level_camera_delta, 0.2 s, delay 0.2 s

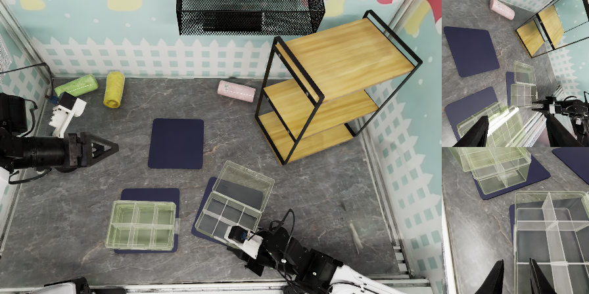R 70 804 140, -72 61 32, 40 0 92, 27. L -228 571 297, 73 58 37, 68 -66 -30, 64. Camera 863, 4 88 47, 100 -4 0

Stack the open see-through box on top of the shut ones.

R504510497499501499501 L500500500500500500501
